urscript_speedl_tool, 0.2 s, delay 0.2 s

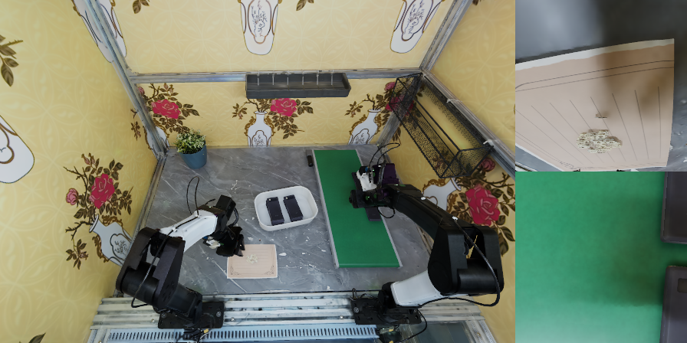R 380 760 487, -6 87 49, 100 2 9, 61. L -75 823 310, 41 91 -12, 26 1 97, 19. Camera 871, -1 77 64, 100 2 0

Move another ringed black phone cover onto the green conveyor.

speedl(in_tool([-0.003, -0.091, -0.008, 0.03, 0.00, -0.04]), a=5) # right
rq_move(87) # right
speedl(in_tool([0.000, 0.000, 0.000, 0.00, 0.00, 0.00]), a=5) # left
rq_move(200) # left
